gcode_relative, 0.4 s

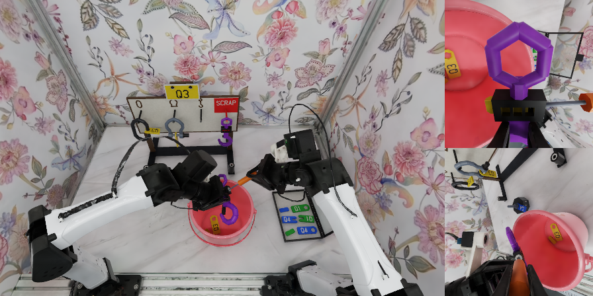R 241 -147 310, 38 63 -68, -22 -65 -73, 17. L 197 -65 247, 18 -62 -76, 13 -75 65, 20. Camera -130 -55 880, 64 0 -77, 0 -100 1

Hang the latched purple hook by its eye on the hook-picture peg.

T1 G91 G1 X-0.3 Y0.0 Z-0.4 A0.0 B-0.1 C-0.3 S0.0
T2 G91 G1 X-0.1 Y0.2 Z0.0 A0.0 B0.0 C0.0 S0.0
